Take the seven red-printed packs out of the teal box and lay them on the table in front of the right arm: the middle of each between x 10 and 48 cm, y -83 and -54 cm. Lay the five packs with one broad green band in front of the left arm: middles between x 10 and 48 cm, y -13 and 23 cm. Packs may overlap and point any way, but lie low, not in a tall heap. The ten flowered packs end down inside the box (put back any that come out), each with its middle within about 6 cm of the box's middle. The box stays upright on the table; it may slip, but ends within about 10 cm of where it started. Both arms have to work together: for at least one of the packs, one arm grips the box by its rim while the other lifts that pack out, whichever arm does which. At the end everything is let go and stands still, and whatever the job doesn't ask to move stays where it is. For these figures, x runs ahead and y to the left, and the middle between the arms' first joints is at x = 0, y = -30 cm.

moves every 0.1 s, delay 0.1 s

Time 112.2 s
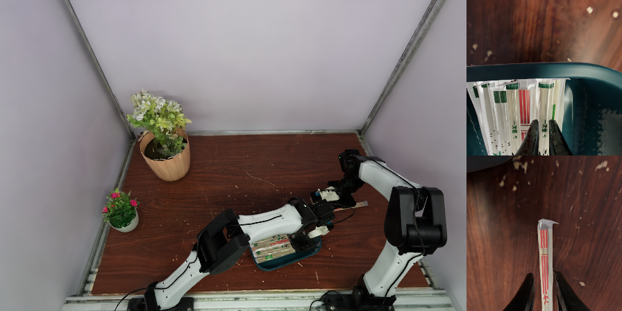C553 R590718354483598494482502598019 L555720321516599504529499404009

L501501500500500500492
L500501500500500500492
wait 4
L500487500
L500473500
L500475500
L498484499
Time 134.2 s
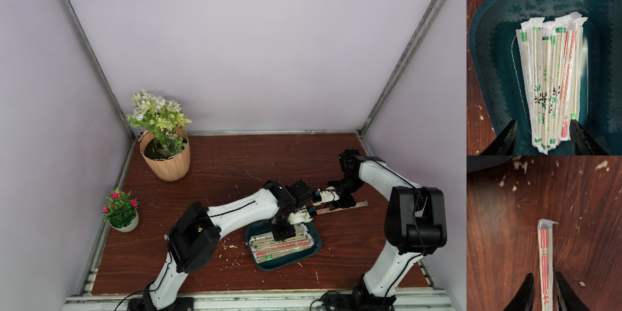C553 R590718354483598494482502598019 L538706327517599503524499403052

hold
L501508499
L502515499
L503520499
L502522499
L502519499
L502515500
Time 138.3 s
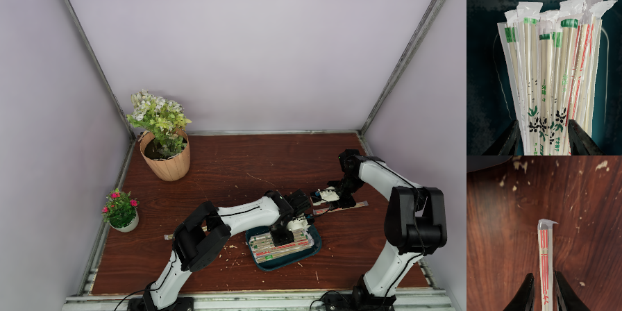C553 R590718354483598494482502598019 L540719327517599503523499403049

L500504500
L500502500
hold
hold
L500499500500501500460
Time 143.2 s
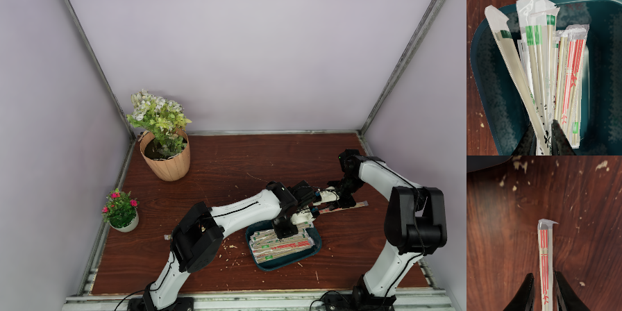C553 R590718354483598494482502598019 L541706328519598505523500403013

L482491522498500503490
L478502533497500504490
L475510540497500504490
L478514540496501504490
L481514536496503503490
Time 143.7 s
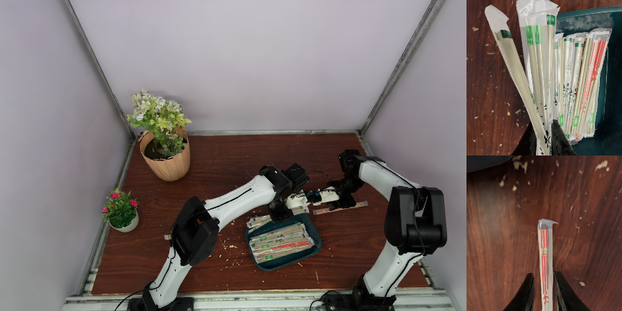C553 R590718354483598494482502598019 L537701340518598507526502404013

L485520531496504502490
L485526528496504501490
L488537518496504501490
L493544513497503501490
L497550506497503500490
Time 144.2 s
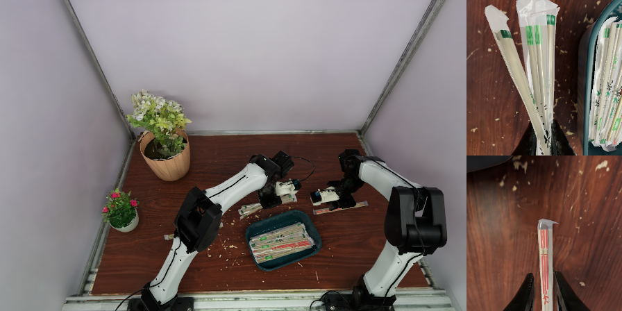C553 R590718354483598494482502598019 L530708353516598506526502403013

L498555502497502500490
L499545500497502500490
L500532499498502499490
L501518500
L500511498
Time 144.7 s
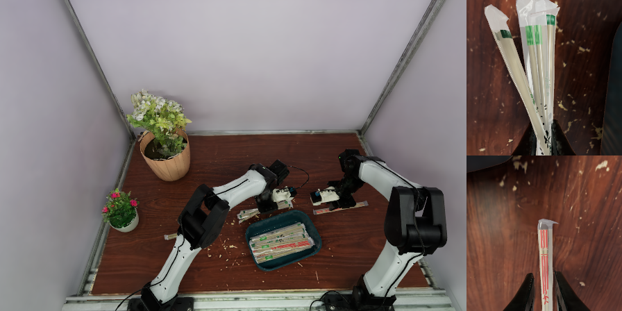C553 R590718354483598494482502598019 L530722355515599505525501403013

L498509497497501499514
L497510495496501500510
L496510494496501501508
L496510494496501501500
L495510495496501501500
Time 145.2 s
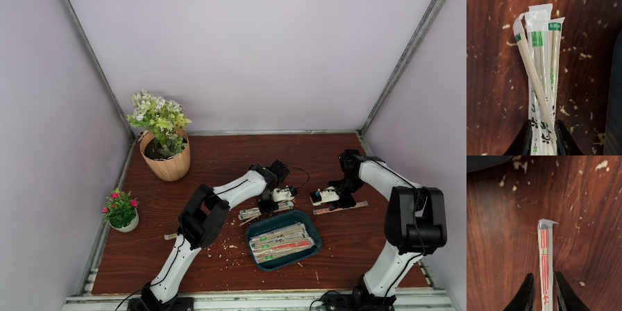C553 R590718354483598494482502598019 L531722355517598506524502403023

L496509496497501501500
L496493498
L498476499
R499486499500499500520 L495463498
R498473498500499500520 L493453499
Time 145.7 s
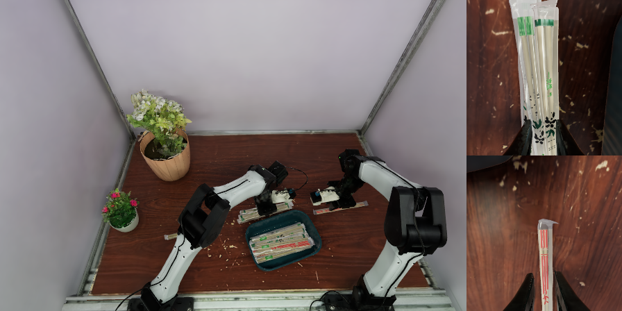C553 R590717354483598494482503598023 L529723353515599502523498403023

R492463493500499500511 L480460494501500499506
R486459488 L469464491502500498505
R476467477 L462469488503500497500
R469476472 L462475489504500497500
R467487469 L466479492505500496500
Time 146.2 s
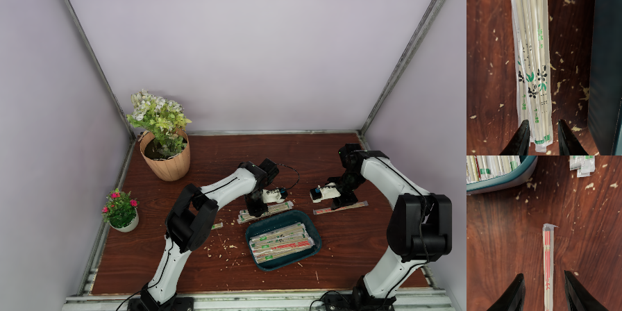C553 R585707351483598495480501598038 L518717349513599498524495403028

R468495467 L468481493505501496500
R468498468 L468481493505501495500
R468497471 L468481493506501495500
R467496473501503500500 L467482493506501495500
R468496476502503500500 L468482493506502496500
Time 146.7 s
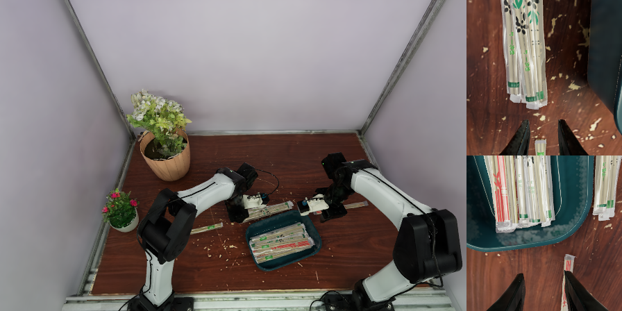C553 R573706338484598492478505597038 L502716342513599498525495403028

R468497476502504501500 L467483493505502496500
R469498476502504501500 L467485492505502497500
R468498477503504501500 L465486490505502497500
R467497477503504501500 L465487490504502497500
R468500478503504501500 L465487490504502497500
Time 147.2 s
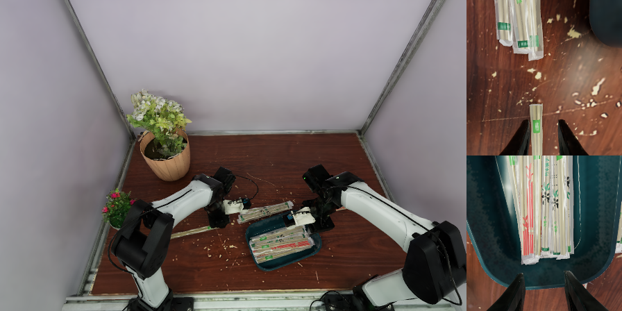C553 R560705326484598491477505597038 L486715337514599499526496403028

R469503479503505500500 L466487490504502497500
R480503487503505500500 L478488493504503498500
R486510494503505501500 L481489493504503498500
R491515499503505501500 L482490493503503498500
R492518499503504501500 L479491490502502498500
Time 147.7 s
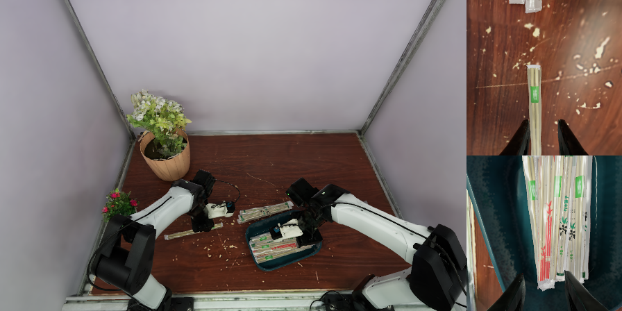C553 R551708318485598491478505597038 L474714333516599501525497403028

R492513501504502502500 L484490495503502498500
R493512503504501502500 L490493495503502499500
R495512505504501501500 L493496495502502499500
R495513504503501501500 L492498495
R496513504 L493497497503501499500
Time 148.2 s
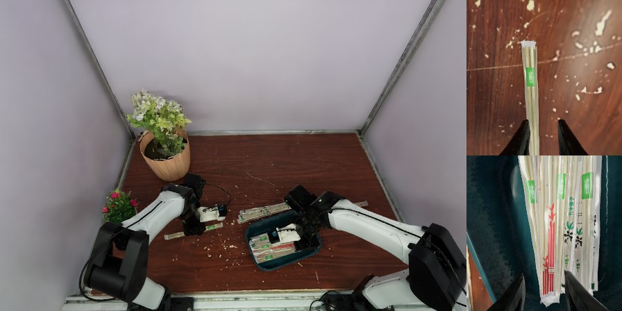C553 R550713317484598493480504598038 L468715331516599500525497403028

R496513503 L494496498503501498500
R496512503 L496495499504501498500
R496511503 L495495500504501498500
R497511503 L496495500504501499500
R497508502 L498494501504501499500
